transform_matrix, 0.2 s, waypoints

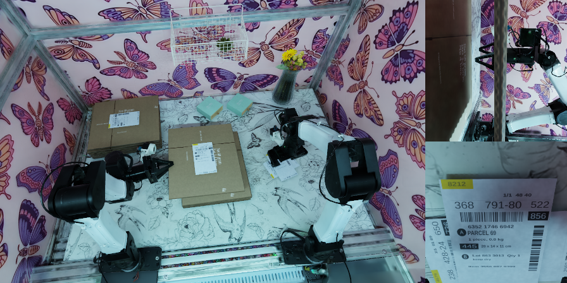R 333 -268 43, -1 1 -100, 34 -94 -1, 94. L 298 171 122, 25 -97 -4, 4 -3 100, 6. Camera -82 12 876, 53 0 -85, -4 -100 -3
right matrix: 0.939 0.343 -0.010 0.333 0.343 -0.939 0.008 -0.268 -0.007 -0.011 -1.000 0.043; gripper: 0.094
left matrix: 0.967 0.044 0.253 0.298 0.254 -0.034 -0.967 0.171 -0.034 0.998 -0.044 0.122; gripper: 0.006

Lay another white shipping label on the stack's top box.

right matrix: 0.938 0.347 -0.010 0.335 0.347 -0.938 0.003 -0.268 -0.009 -0.006 -1.000 0.043; gripper: 0.095
left matrix: 0.968 0.024 0.251 0.300 0.252 -0.048 -0.967 0.171 -0.011 0.999 -0.053 0.134; gripper: 0.000
